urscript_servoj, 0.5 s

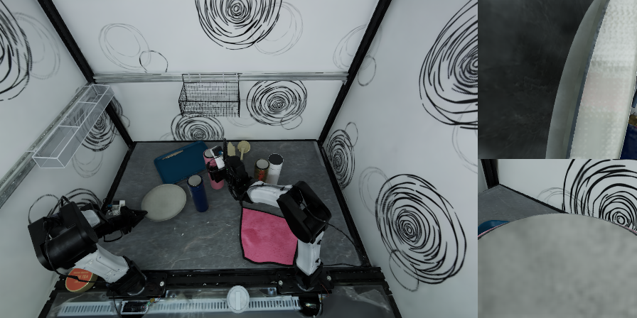R joints 36 107 63 28 -1 -1, 426 40 200, 75 61 -26, 64 -77 1, 64. L joints 41 93 33 -24 58 -10, 263 346 54, 59 -61 -53, 41 -34 85, 8. Camera -133 -56 881, 65 -2 -76, -2 -100 0
servoj([0.6260, 1.8644, 1.1036, 0.4969, -0.0167, -0.0176]) # right
rq_move(80) # right
servoj([0.7126, 1.6267, 0.5804, -0.4253, 1.0075, -0.1807]) # left
rq_move(234) # left

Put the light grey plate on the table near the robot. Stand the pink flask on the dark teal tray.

servoj([0.6262, 2.1323, 1.5401, 0.4122, 0.1215, 0.0125]) # right
rq_move(191) # right
servoj([0.8826, 1.7862, 0.6871, -1.1264, 0.9989, 0.7158]) # left
rq_move(255) # left
